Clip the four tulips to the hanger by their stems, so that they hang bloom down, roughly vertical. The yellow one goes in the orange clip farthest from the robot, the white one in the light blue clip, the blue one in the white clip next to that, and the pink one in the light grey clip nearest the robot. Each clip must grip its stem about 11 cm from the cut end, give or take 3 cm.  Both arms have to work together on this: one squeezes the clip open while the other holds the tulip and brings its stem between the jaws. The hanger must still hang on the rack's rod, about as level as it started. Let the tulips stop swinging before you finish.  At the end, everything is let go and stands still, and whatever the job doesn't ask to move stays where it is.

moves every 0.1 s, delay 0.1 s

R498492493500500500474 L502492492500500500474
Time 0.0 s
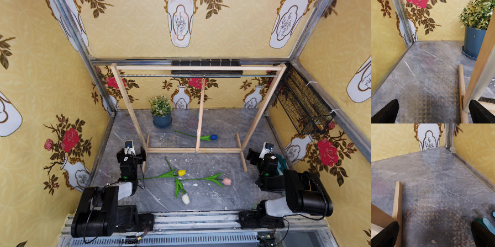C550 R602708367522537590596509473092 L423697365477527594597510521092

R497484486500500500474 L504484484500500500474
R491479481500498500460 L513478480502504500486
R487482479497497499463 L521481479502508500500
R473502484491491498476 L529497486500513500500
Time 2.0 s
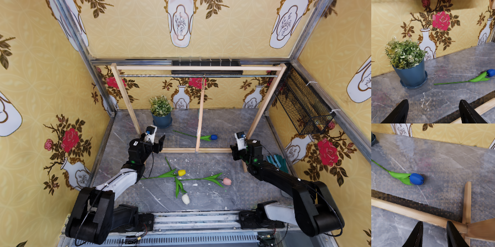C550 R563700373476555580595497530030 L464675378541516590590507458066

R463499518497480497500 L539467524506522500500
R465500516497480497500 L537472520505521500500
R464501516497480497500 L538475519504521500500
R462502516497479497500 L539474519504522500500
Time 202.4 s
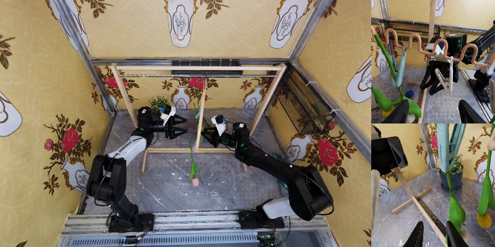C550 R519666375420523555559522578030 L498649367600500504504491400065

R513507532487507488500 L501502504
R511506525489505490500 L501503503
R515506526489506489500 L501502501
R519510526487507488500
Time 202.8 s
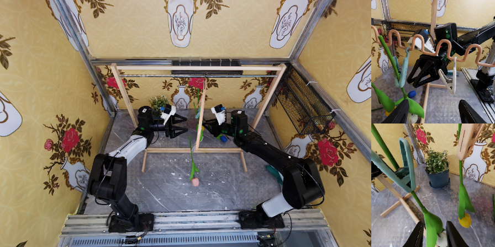C550 R521665384426533558566523571030 L498650368600500505505491400065

R523511533486508486500
R526515535485509486500
R520517521488506489500
R519524518487505489500
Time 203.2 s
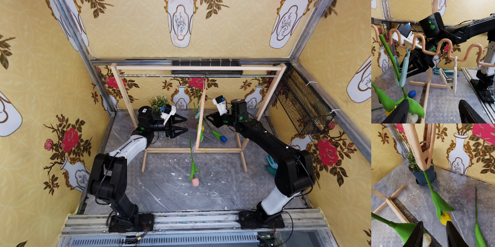C550 R529665398437549560576523561030 L498650368600500505505491400065

R518528519487504488500
R516522521490504490500
R517526523490504490500
R517530522490504489500
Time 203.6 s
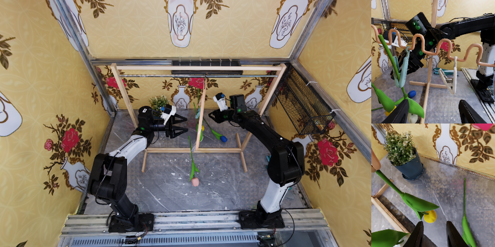C550 R533671404444559558580522556030 L498650368600500505505491400065

R514528523491504490500
R513533522491504490500
R512536521490503491500
R511533520491503491500
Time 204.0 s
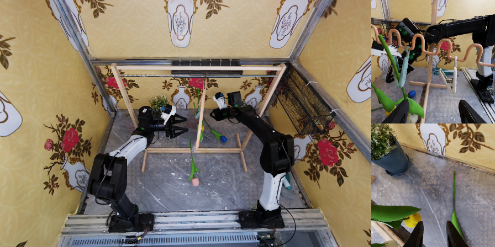C550 R537680413453569555585518550030 L498650368600500505505491400065

R509537520491503492500
R507540518490502492500
R504536515491502493500
R502538512490501493500
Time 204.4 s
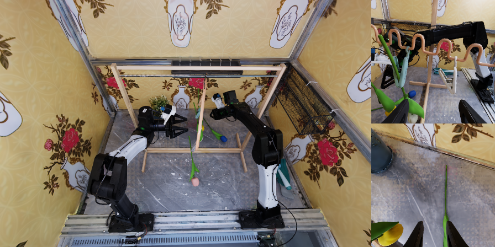C550 R539690421460576551588516545030 L498650368600500505505491400065

R501537508490501493500
R498534507491501494500
R498526501493500495500
R498524498493500496500
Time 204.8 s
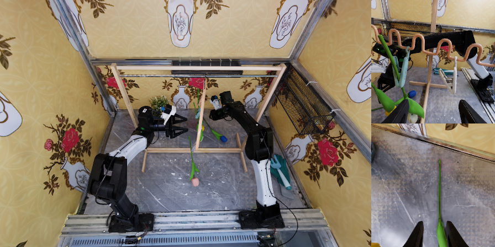C550 R539700426466582546590514542030 L498650368600500505505491400065

R497520498494500497500
R494518500495499497500
R493519498494499497500
R493519496494499498500
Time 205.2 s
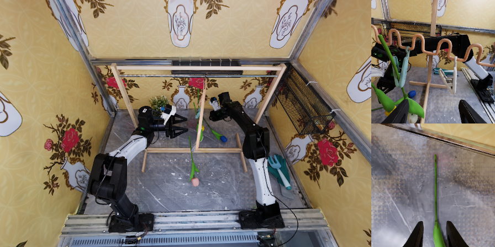C550 R540705427469584544591512540030 L498650368600500505505491400065

R492518494494499498500
R492517494495499498500
R492515496495499498500
R492514496496499499500
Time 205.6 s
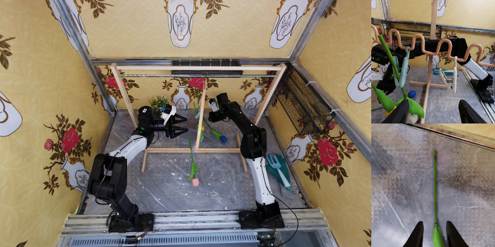C550 R540708427471586542591512540030 L498650368600500505505491400065

R493512495496499499500
R495510493496499500500
R495509494496499500500
R494509494497499500500
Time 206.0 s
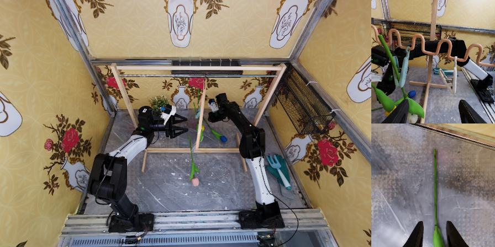C550 R539709428471587541591511540030 L498650368600500505505491400065

R494509494497499500500
R495508495497499500500
R496507496
R498506497
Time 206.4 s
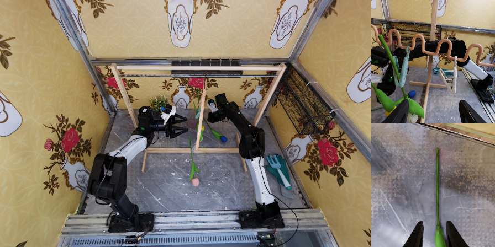C550 R538711427471588539591512541030 L498650368600500505505491400065

hold
R499496501
R499493502
R499494502
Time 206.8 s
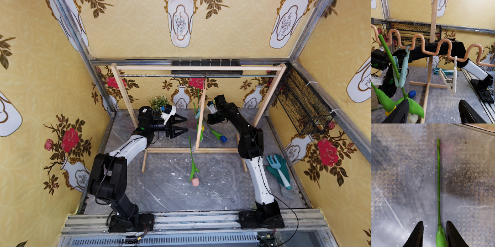C550 R538713426472589537591512540030 L498650368600500505505491400065

R499495501
R499495501
R500496501
R500496501
R500496501
R500496501
R500509502502498498495
R501521502503496496495
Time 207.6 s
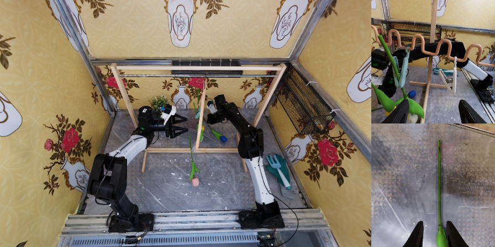C550 R538713426471588537591513540029 L498650368600500505505491400065

R501529501503495495500
R502530500502496495500
R501520503504497496500
R500517504504498497500
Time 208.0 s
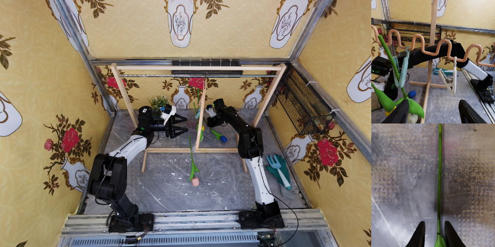C550 R538721426472589537590511543025 L498650368600500505505491400065

R501517502503498497500
R501515501502499497500
R502514501502499497500
R502515500
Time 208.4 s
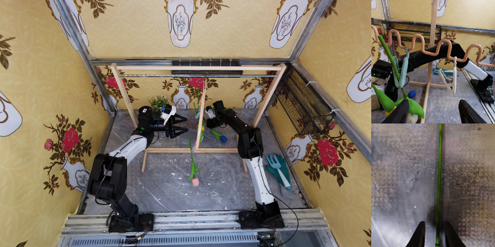C550 R537724427472588538589510544025 L498650368600500505505491400065

R502513499500499497492
R502511498500499497492
R502510498
R502510498
